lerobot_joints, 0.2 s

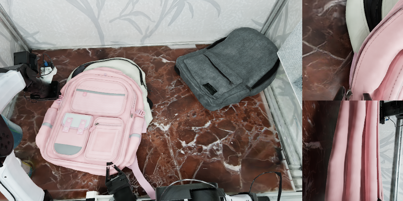R joints 91 128 47 66 64 -76, 142 115 65, 89 43 -13, 11 7 99, 42. L joints 10 116 85 -44 8 10, 434 354 66, 27 -10 -96, -4 -100 9, 18. Camera -7 -26 789, 48 0 -87, -4 -100 -2
{"right_j1.pos": 91.2, "right_j2.pos": 128.3, "right_j3.pos": 46.8, "right_j4.pos": 65.7, "right_j5.pos": 63.7, "right_j6.pos": -76.3, "right_grip.pos": 45, "left_j1.pos": 9.7, "left_j2.pos": 115.9, "left_j3.pos": 85.5, "left_j4.pos": -44.3, "left_j5.pos": 8.2, "left_j6.pos": 9.6, "left_grip.pos": 20}

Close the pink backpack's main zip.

{"right_j1.pos": 91.2, "right_j2.pos": 128.3, "right_j3.pos": 46.8, "right_j4.pos": 65.7, "right_j5.pos": 63.7, "right_j6.pos": -76.3, "right_grip.pos": 1, "left_j1.pos": 9.6, "left_j2.pos": 115.9, "left_j3.pos": 85.3, "left_j4.pos": -44.1, "left_j5.pos": 7.6, "left_j6.pos": 9.2, "left_grip.pos": 12}
